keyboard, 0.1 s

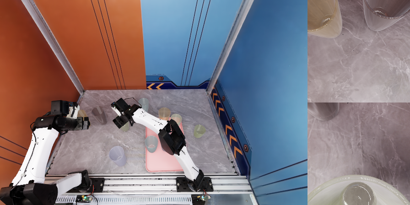R -221 756 491, -44 82 37, 64 0 77, 93. L -428 660 393, -5 87 48, 100 1 10, 93. Camera 880, -1 77 64, 100 1 0

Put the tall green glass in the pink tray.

-
